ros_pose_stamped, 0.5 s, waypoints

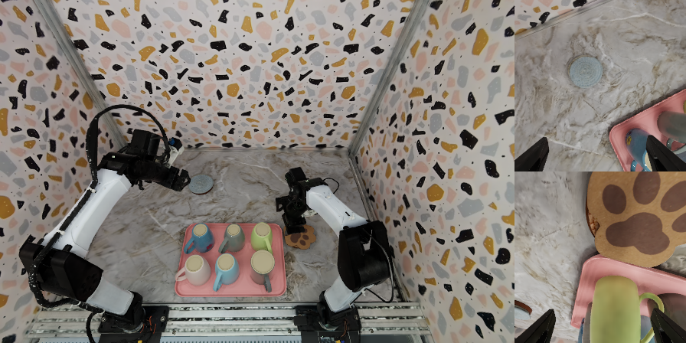R 291 -176 101, 7 28 -96, -96 -26 -14, 91. L 374 198 257, 52 -25 -82, -43 -90 1, 91. Camera -137 -56 886, 65 -2 -76, -1 -100 2
right_pose: {position: {x: 0.2907, y: -0.1763, z: 0.1012}, orientation: {x: -0.791, y: 0.594, z: 0.056, w: 0.133}}
right_gripper: {position: 0.0908}
left_pose: {position: {x: 0.3740, y: 0.1978, z: 0.2575}, orientation: {x: 0.930, y: -0.211, z: 0.294, w: 0.069}}
left_gripper: {position: 0.0911}

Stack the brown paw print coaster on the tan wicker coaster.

right_pose: {position: {x: 0.2995, y: -0.1804, z: 0.1186}, orientation: {x: -0.826, y: 0.542, z: 0.018, w: 0.151}}
right_gripper: {position: 0.0922}
left_pose: {position: {x: 0.3740, y: 0.1979, z: 0.2577}, orientation: {x: 0.930, y: -0.211, z: 0.294, w: 0.069}}
left_gripper: {position: 0.0917}
